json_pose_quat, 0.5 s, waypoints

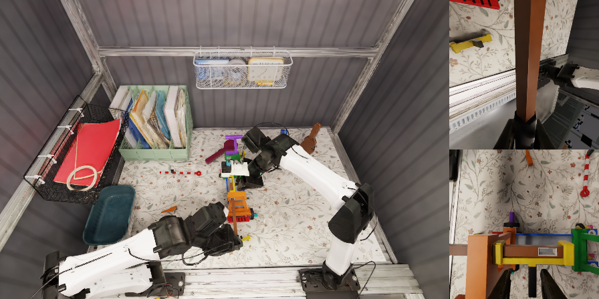R 283 3 205, -5 49 -87, 100 5 -3, 30. L 77 27 196, 3 -70 -71, 3 -71 70, 17. Camera -107 67 894, 63 -1 -78, -2 -100 0
{"right": {"position": [0.283, 0.003, 0.205], "rotation": [0.192, -0.669, -0.699, -0.164], "gripper": 0.030}, "left": {"position": [0.077, 0.027, 0.196], "rotation": [0.379, 0.925, 0.018, 0.007], "gripper": 0.017}}

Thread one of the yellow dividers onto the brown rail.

{"right": {"position": [0.285, -0.005, 0.210], "rotation": [0.177, -0.673, -0.701, -0.157]}, "left": {"gripper": 0.000}}
